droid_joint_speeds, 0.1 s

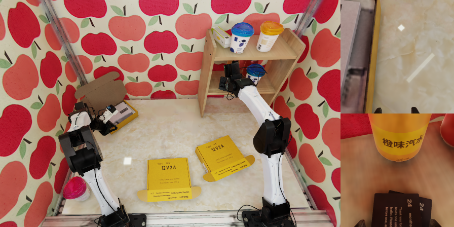R joints 12 132 132 -40 23 17, 617 -241 235, 76 -25 -60, -29 -96 3, 61. L joints 25 120 93 -49 37 64, 450 398 97, 42 -47 -77, -71 -71 5, 25. Camera -132 100 888, 64 -1 -77, -3 -100 -1

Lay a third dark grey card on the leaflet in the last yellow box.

[0.00, 0.00, 0.00, 0.00, 0.00, 0.00, 0.34, 0.06, 0.11, 0.12, 0.03, 0.05, 0.07, 0.72]
